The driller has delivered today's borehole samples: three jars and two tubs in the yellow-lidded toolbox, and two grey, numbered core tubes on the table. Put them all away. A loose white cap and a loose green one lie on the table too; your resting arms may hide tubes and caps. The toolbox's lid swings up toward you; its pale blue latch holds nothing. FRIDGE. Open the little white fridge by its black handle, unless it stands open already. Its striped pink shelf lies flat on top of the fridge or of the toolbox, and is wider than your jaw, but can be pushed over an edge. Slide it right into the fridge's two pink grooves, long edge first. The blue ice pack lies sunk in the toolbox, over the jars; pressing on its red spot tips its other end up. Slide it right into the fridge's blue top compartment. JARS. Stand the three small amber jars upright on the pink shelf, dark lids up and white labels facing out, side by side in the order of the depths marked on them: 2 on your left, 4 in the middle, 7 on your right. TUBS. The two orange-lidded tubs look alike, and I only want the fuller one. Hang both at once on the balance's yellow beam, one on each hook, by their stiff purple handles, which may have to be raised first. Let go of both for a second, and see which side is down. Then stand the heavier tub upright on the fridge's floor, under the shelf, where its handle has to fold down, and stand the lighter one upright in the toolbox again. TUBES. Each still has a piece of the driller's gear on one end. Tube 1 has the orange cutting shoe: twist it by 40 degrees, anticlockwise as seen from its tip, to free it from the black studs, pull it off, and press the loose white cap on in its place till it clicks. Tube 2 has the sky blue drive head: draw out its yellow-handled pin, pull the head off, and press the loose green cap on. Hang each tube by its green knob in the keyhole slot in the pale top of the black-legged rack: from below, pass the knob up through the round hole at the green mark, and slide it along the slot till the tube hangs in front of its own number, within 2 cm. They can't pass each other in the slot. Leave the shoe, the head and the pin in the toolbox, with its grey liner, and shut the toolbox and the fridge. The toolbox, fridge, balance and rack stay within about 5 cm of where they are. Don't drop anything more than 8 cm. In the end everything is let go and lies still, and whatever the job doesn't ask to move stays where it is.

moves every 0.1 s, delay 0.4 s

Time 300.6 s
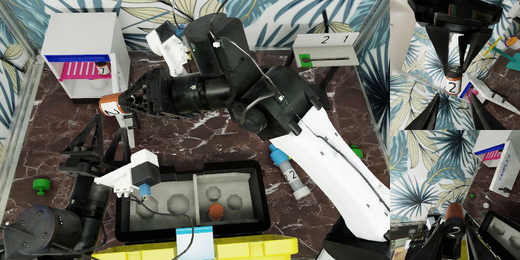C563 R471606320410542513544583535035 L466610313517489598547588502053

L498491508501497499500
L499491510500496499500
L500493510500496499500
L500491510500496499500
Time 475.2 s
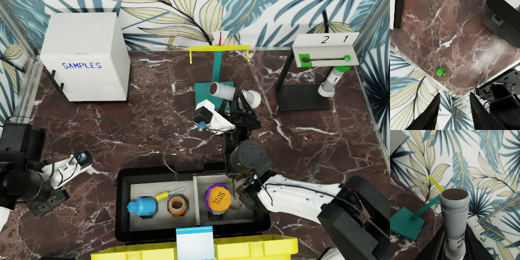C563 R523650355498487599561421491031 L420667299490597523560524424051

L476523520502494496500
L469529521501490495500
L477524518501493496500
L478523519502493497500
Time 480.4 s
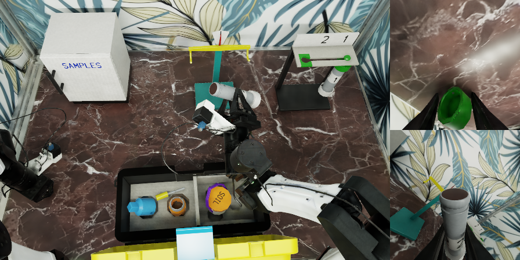C563 R523650355498487599561421491031 L392710312501600504587502451057

hold
L501501498
L500501498
L500488500505499502507
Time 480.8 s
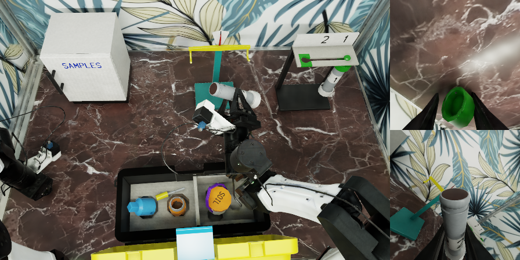C563 R523650355498487599561421491031 L391709313500600505587502451057

L499476503511498505507
L498465506517496507500
L499462507521495508500
L499468509523492505500
L499476511523490503500
L498481512525488500500
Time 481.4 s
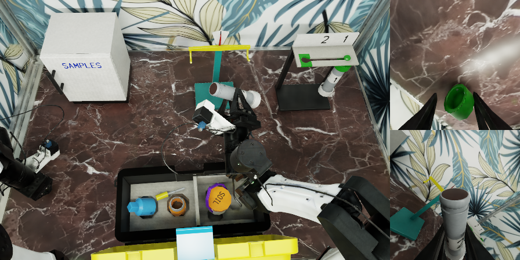C563 R523650355498487599561421491031 L391705314497599510587507451063

L498483514526488500500
L497483514527487498500
L497482515528487498500
L497482515529487497500
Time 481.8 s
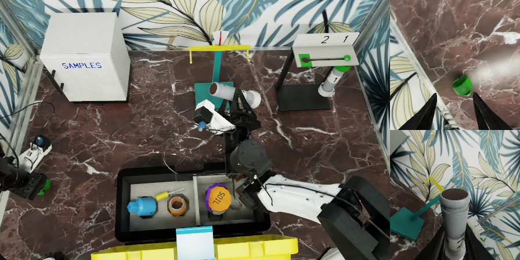C563 R523650355498487599561421491031 L391695315489595529589522459063

L498483513530488497500
L498482512530488496500
L497481511530489496500
L497481511530490496500
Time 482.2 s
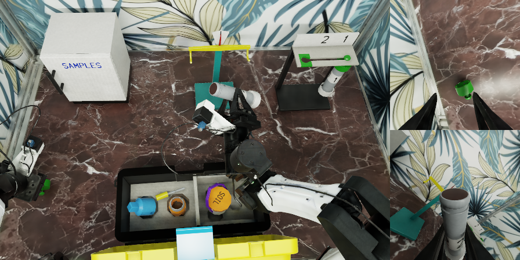C563 R523650355498487599561421491031 L391693316485587547593529476063

L498482510529491496500
L499484508528492496500
L499484508527493496500
L498486506524493496500
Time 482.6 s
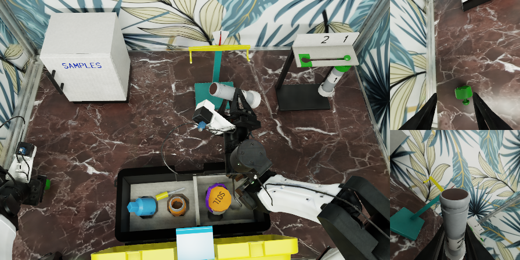C563 R523650355498487599561421491031 L391691316482575564596528494063

L499487504522494496500
L499492502517496497500
L499495500512497498500
L499498500508498499500
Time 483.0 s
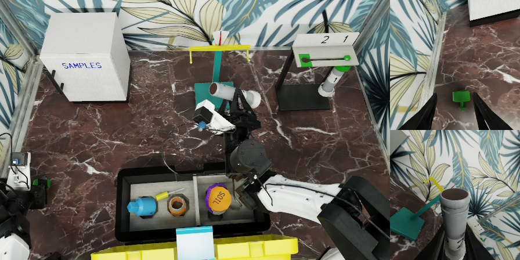C563 R523650355498487599561421491031 L392691315479562576597523508063

L499495501507499501500
L499496500506499501500
L498497500505499501500
L498498500505499501500
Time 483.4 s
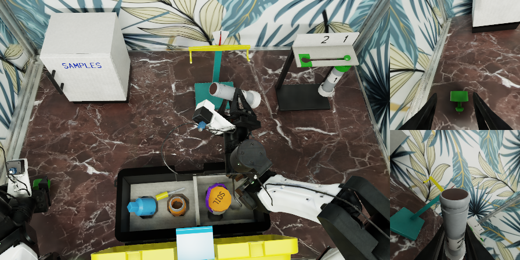C563 R523650355498487599561421491031 L392693314478556580597516515063

L499499500504499501500
L499501499504499500500
L499501499503499500500
L498500500504499500500
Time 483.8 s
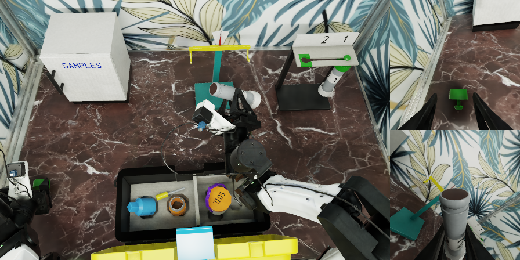C563 R523650355498487599561421491031 L392695313478556580597515516063

L499497502504499501500
L499496502505499501500
L498495502505499502500
L498495502504500502500
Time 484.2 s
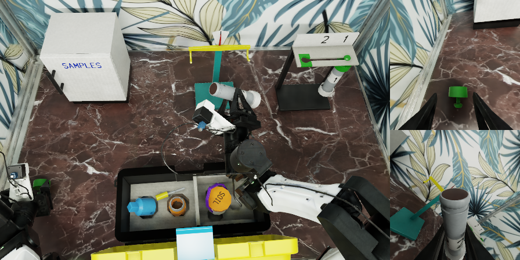C563 R523650355498487599561421491031 L392696312478557579597514517063

L498495503504500502500
L498495503504500502500
L499496502503500501500
L499497501
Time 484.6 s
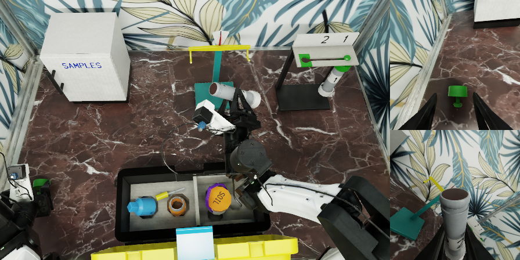C563 R523650355498487599561421491031 L392697312478557579598514517063

L499497501
hold
hold
hold
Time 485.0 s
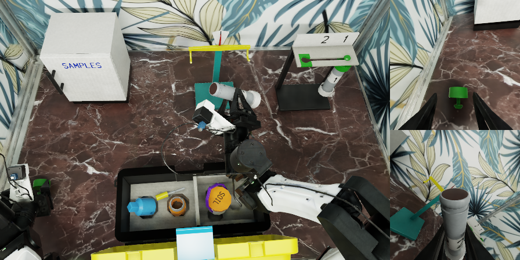C563 R523650355498487599561421491031 L392696312477555580597514518063

L500504503498501498495
L501508506495502495495
L500511509493502493500
L500511510492502493500
L499503509496502497500
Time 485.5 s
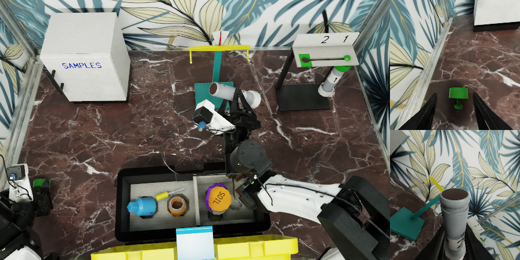C563 R523650355498487599561421491031 L392696312477554581597514518062

L499501507497502498500
L498502506497501498500
L499505505496501498500
L500506504496501498500
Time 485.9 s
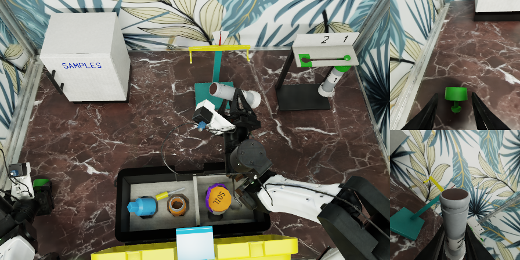C563 R523650355498487599561421491031 L392702313484564575599507516059

L500505504497501498500
L498505505497501498500
L498503505497501498500
L498500505
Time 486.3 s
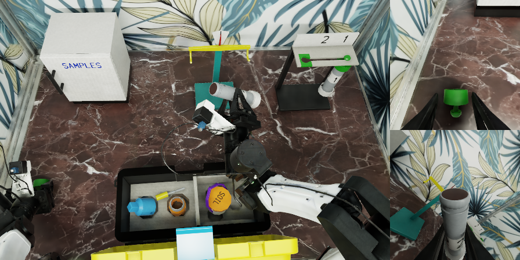C563 R523650355498487599561421491031 L392704314486567573599504515059

L499498504
L500498503
L500498503
L500499503
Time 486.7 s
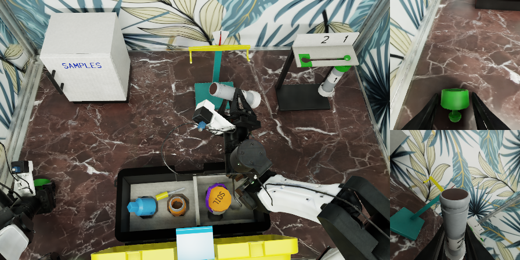C563 R523650355498487599561421491031 L392707314489570570599501515059

L500499503
L500499502
hold
hold
L502501499
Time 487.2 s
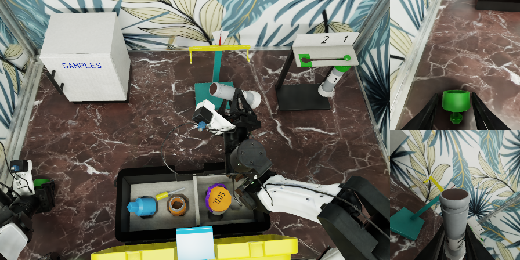C563 R523650355498487599561421491031 L392706314489570570599501515059

L502501499
hold
hold
hold
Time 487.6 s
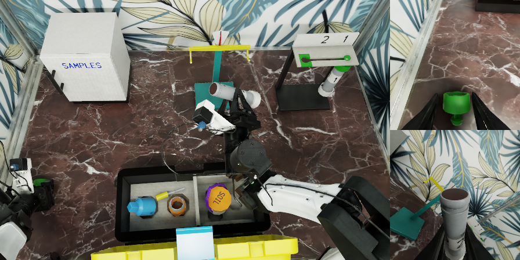C563 R523650355498487599561421491031 L392706315489570571599501514059

hold
L499499500501500501461
L499499500501500501461
L499499500500500501479
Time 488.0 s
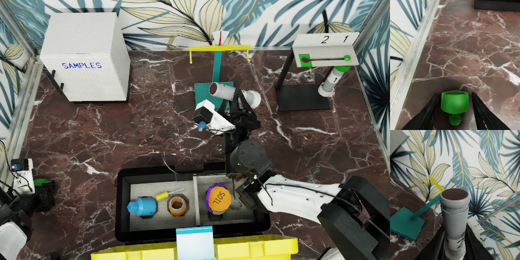C563 R523650355498487599561421491031 L392706315490571570599500514059

L499499500500500501479
L499500500500500501479
hold
hold
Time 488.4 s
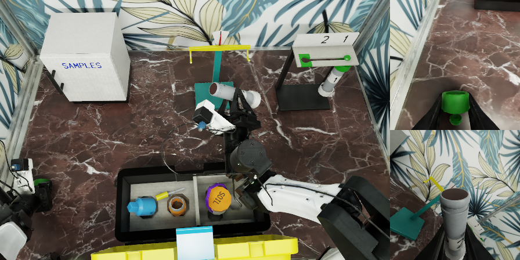C563 R523650355498487599561421491031 L392706315490571570599500514042

L499489500504500504490
L499479501508500507490
L500467502506500505490
L503466500500500500490
L505466500495500495490
R504498498500498498490 L513468500491501491490
R508496497501497495490 L524474497488502488490
R512494495501495493490 L532480494485503485490
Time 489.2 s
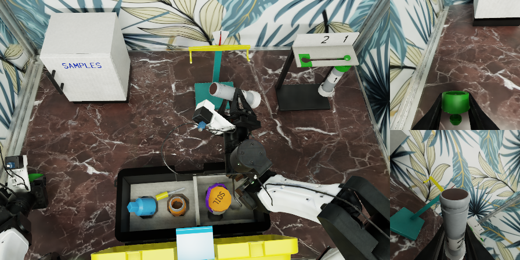C563 R523650355498487599561421491031 L391697316485563576599507514042

R516487493503494491490 L539488491484504484490
R521482492504493490490 L543493489485505484490
R521481491504491489490 L547498488485505484490
R513486492503492491490 L534502488488503488490
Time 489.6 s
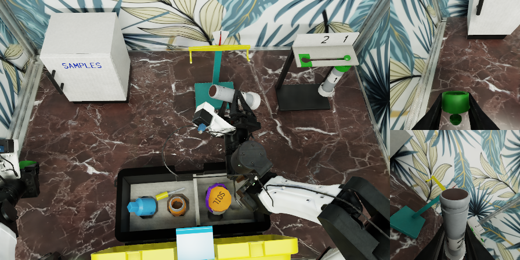C563 R523651354495488599558419493031 L394682320490565575599505509042

R511487491503491490490 L532498491489502489490
R511489489503490488490 L534494493490503489490
R517487487503490487490 L541489495489505487490
R513487490503492490490 L530493496491503490490
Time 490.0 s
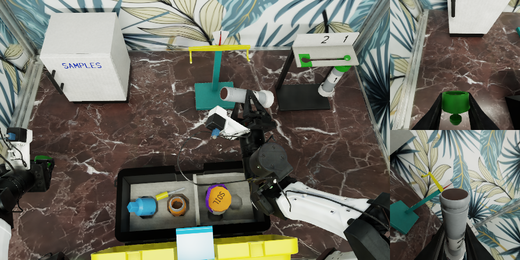C563 R530647352489486598552415494031 L408677320505573568600494499042

R508492487503492490490 L530496495490503489490
R507501484503491488490 L535496493489504488490
R511505481503491486490 L543491495488507486490
R509500486503493489490 L532492496491504489490
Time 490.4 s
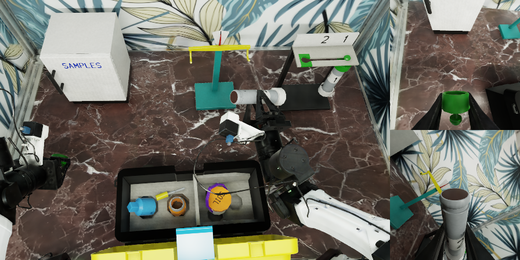C563 R535643349481485597545411494031 L419673319516577562599485492042

R505501484505493489490 L531493496490504488490
R503508480506493488490 L535493495489505488490
R506515476507493487490 L543489496488507486490
R505504483507495491490 L547487496488508486490
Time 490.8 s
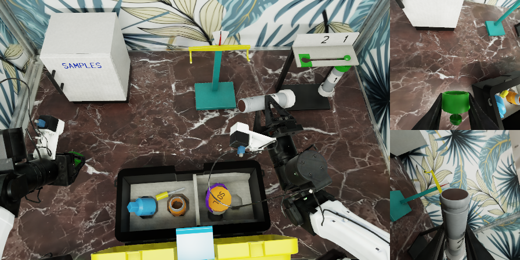C563 R539643344473485595536407495031 L430670319528579555596476486042

R502491490508497495490 L546487495488508485490
R500483495508498499490 L545488495487508486490
R502485496507499500490 L545488495487508486490
R503486497506500501490 L546487495487508486490
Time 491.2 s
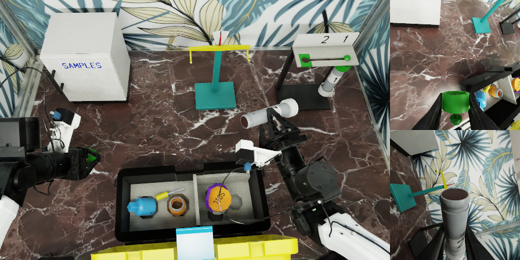C563 R541650339465488593525403497031 L441666319539580546592466480042

R503487497506500501490 L546487495487508486490
R503489498505500501490 L546486495487508486490
R503493499 L546486496486508486490
R502498499 L546485496486509486490
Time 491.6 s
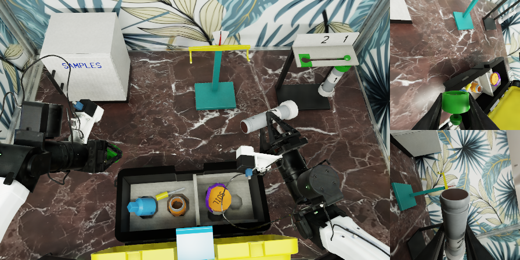C563 R540649337462487592522403495031 L455661319553578534585454473042

L546485496486509486490
R500502500 L546485495487509486490
R500502500 L546484495487509486490
L533488497490506489490
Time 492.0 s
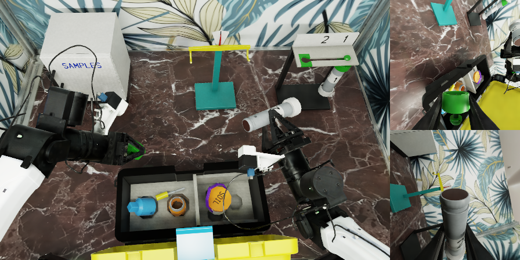C563 R541646337462482591523403490031 L469657319565573522576442469042

L534487499490506489490
L537486499490507489490
L546484499490510488490
L536488499491508490490
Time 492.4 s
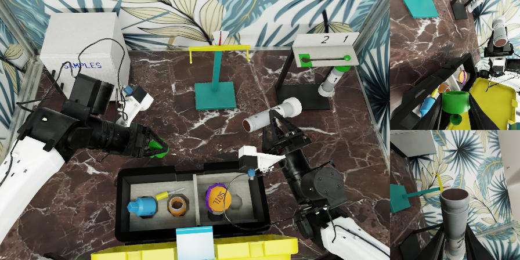C563 R541646337462481591523403490031 L483652319574567508565431468042

L535488498491507490490
L536486498490507489490
L544483499490509488490
L535487499491508490490
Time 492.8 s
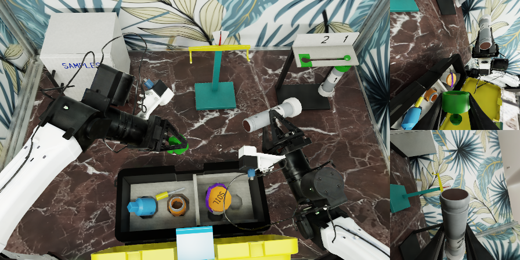C563 R541646337462482591523403490031 L494648319580560498556424468042

L532491502492507492490
L529494503492506494490
L530495504493506494490
L522499501494504495490
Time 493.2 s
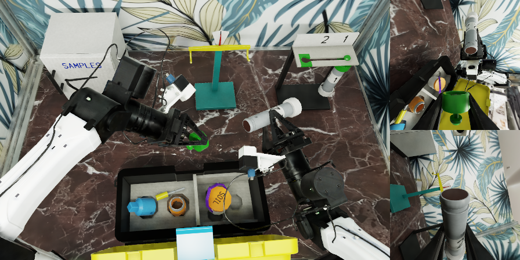C563 R541646337462482591523403490031 L506644319584552488547417469042

L517502502495503497490
L514502504496503498490
L516503506497503498490
L514505504496503499490
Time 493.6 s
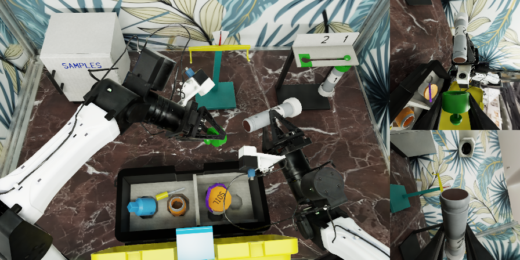C563 R541646337462481591523403490031 L514642320586547482541414469042

L512506502496503499490
L511505503497503499490
L511505503497503499490
L511505503497503499490
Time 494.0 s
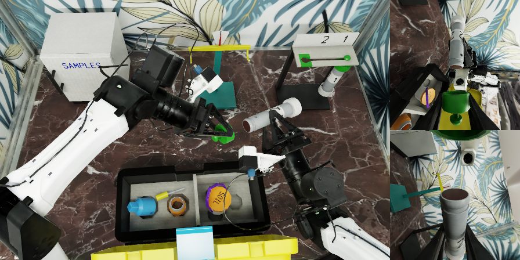C563 R541646337462482591523403490031 L518642322587546480539413469042

L510506501496503499490
L508506500496503499490
L506505499496502499490
L504504498496502499490
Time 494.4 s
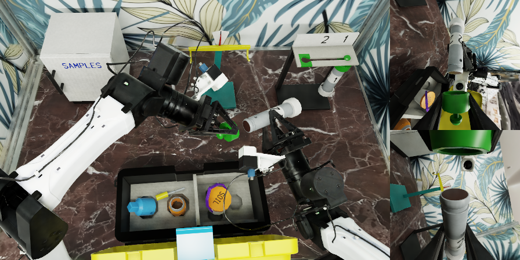C563 R541646337462482591523403490031 L520642323587545480538413468042

L504504498496502499490
L504504498497502499490
L504504498497502499490
L504504499497501500490
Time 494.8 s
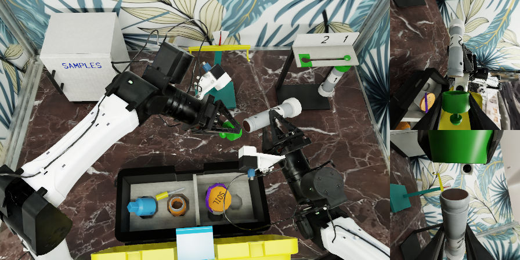C563 R541646337462482591523403490031 L522643324587545479538413468042

L503504500
L501502500
hold
L500498500
hold
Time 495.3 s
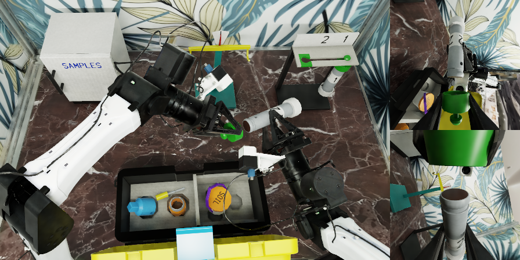C563 R541646337462482591523403490031 L522643323587544477537412470042

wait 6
L503499502501501499490
L505500503
L508501504
L509506504
L509508505499502500490
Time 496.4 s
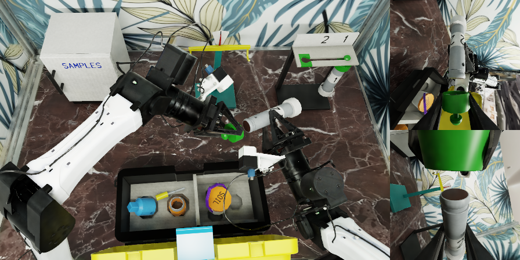C563 R541646337462482591523403490031 L523644323587544476537412471042

L509508506
L506507504
L503506501
L501505500
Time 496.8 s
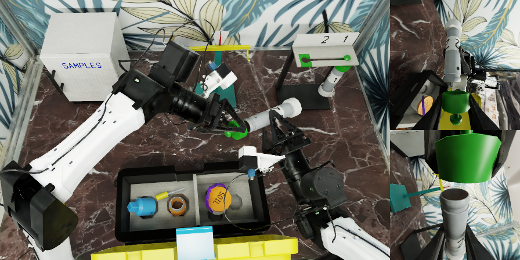C563 R541646337462482591523403490031 L525642324587543476535412468042

L501505500
L501505500
L501505500
L501505500
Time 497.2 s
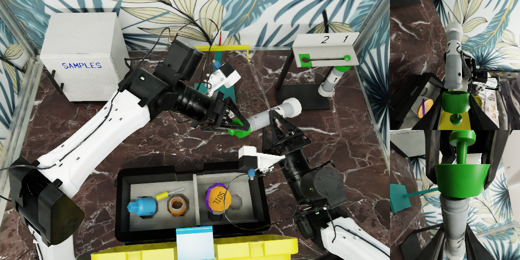C563 R541646337462482591523403490031 L527643326587543476535412468042

L500504500
hold
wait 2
L502501500
L504503502
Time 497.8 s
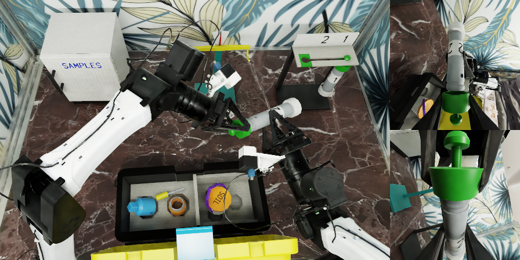C563 R541646337462482591523403490031 L527644326587543475535412469042

L507503503501501500490
L509503505
L510502506
L510502505502501500490
L510503505
R498500500 L511503505502501499490
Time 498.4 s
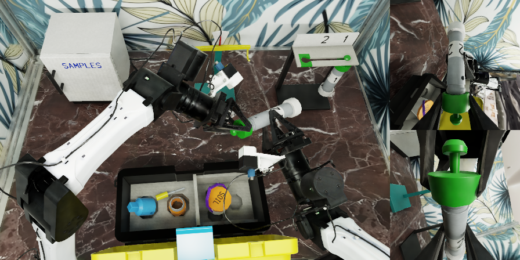C563 R541646337462482591523403490031 L528645326587543474535412469042

R496500499 L511504506
R495499498 L513505506502501499490
R494499498500497499490 L511504505
R493499498500497499490 L509504504
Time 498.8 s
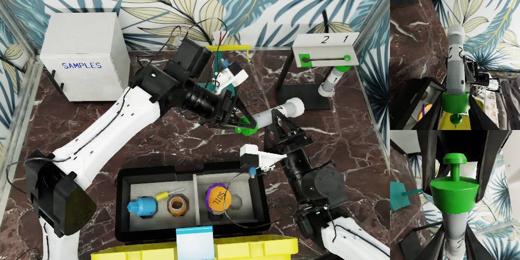C563 R543646337465482592523403490031 L531645328587543474534412468042

R495499499 L505503502
R496498498 L505502502503500500490
R496498499 L505502502503500500490
R496498499 L505502502503500500490
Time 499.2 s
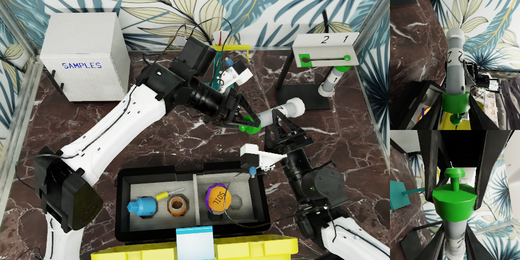C563 R543647338465483592523403490031 L533646329587542472533411468042

R496498499 L502502501
R496498499 L499501500502499500490
R496498499 L497500499
R496498499 L494500498
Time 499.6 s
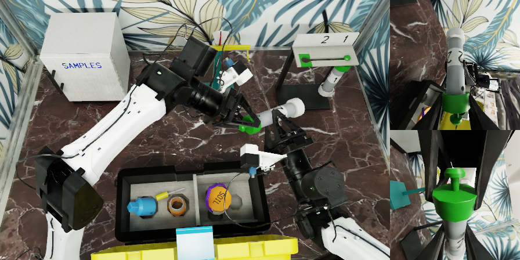C563 R543647338465483592523403490031 L533646329586542472533411468042

R497496499 L492498496502498500490
R498494499 L490495495
R500492499503499501490 L492493495502498500490
R502492500503500501490 L494493496
R503493501503501501490 L495493497
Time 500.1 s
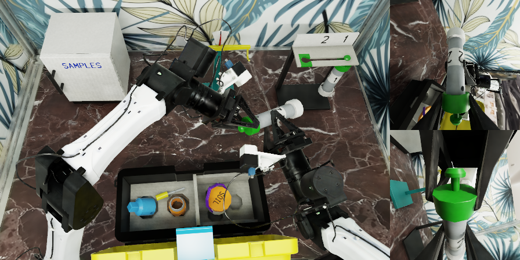C563 R542648337464485592522403493031 L532647329586542472534411469042

R503493501503501501490 L495493497
R503493501503501501490 L495493497
R502494501 L495494497
R503496501 L495495498
